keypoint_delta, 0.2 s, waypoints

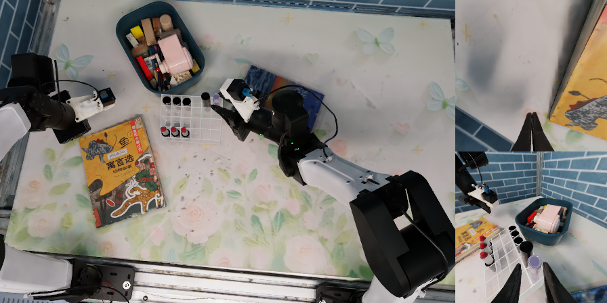R -17 653 267, -82 28 50, 53 2 85, 27. L -354 709 242, -2 98 21, 46 20 -87, 0. Camera 750, 0 97 23, 100 0 0

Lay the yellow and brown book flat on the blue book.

R515446488508515505504514497 L497531497502500501502500501
